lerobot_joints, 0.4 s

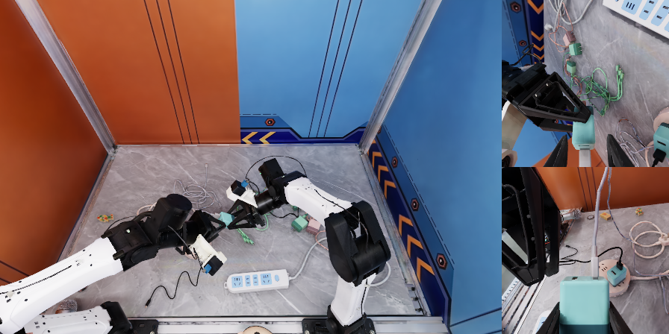R joints 26 104 74 -43 -67 -57, 262 -2 183, -30 88 -37, 95 23 -22, 39. L joints -48 66 53 -28 7 99, 217 30 213, 42 -64 -64, -30 57 -77, 37. Camera -124 -61 875, 65 0 -76, 0 -100 0
{"right_j1.pos": 26.4, "right_j2.pos": 104.0, "right_j3.pos": 74.5, "right_j4.pos": -43.2, "right_j5.pos": -67.3, "right_j6.pos": -57.1, "right_grip.pos": 42, "left_j1.pos": -47.7, "left_j2.pos": 65.9, "left_j3.pos": 53.2, "left_j4.pos": -27.6, "left_j5.pos": 7.4, "left_j6.pos": 99.4, "left_grip.pos": 40}

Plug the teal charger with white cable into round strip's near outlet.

{"right_j1.pos": 26.4, "right_j2.pos": 104.0, "right_j3.pos": 74.5, "right_j4.pos": -43.1, "right_j5.pos": -67.3, "right_j6.pos": -57.1, "right_grip.pos": 30, "left_j1.pos": -45.0, "left_j2.pos": 69.7, "left_j3.pos": 54.5, "left_j4.pos": -26.1, "left_j5.pos": 10.0, "left_j6.pos": 100.5, "left_grip.pos": 40}
